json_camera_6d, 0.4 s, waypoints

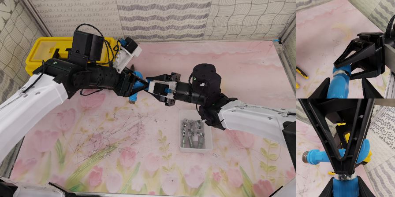R 5 -45 615, -91 -22 36, 19 -98 -12, 37. L -26 -52 581, 78 5 62, 52 49 -70, 53. Camera 703, -7 -50 -86
{"right": {"position": [0.005, -0.045, 0.615], "rotation": [-0.378, 0.038, -0.925, 0.187, -0.975, -0.117], "gripper": 0.037}, "left": {"position": [-0.026, -0.052, 0.581], "rotation": [0.341, -0.871, -0.353, 0.521, 0.488, -0.700], "gripper": 0.053}}

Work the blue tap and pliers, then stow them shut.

{"right": {"position": [0.005, -0.045, 0.615], "rotation": [-0.378, 0.038, -0.925, 0.187, -0.975, -0.117], "gripper": 0.000}, "left": {"position": [-0.028, -0.050, 0.589], "rotation": [0.339, -0.879, -0.334, 0.548, 0.473, -0.690], "gripper": 0.053}}
